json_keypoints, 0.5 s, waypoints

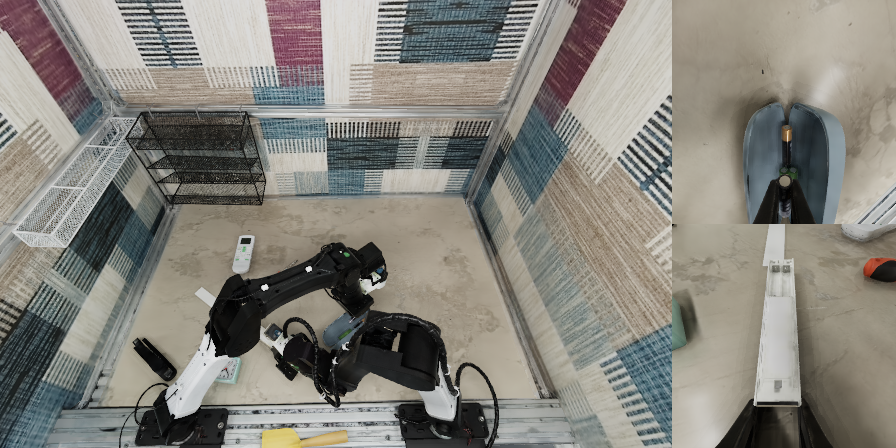R 181 99 13, 49 68 -54, 81 -58 1, 28. L 250 -117 68, -9 -20 -98, -78 -60 19, 9. Camera -114 -61 890, 64 0 -77, -2 -100 -1
{"right": {"points": [121.7, 17.3, 78.2, 161.4, 112.8, 12.7, 200.3, 85.0, 13.2]}, "left": {"points": [261.0, -93.2, 184.8, 238.4, -125.6, 70.5, 261.2, -108.1, 64.8]}}

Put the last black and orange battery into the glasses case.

{"right": {"points": [121.7, 17.3, 78.2, 168.5, 107.7, 12.8, 193.2, 90.0, 13.1]}, "left": {"points": [263.1, -98.2, 166.0, 242.0, -132.0, 52.3, 259.1, -119.0, 47.4]}}
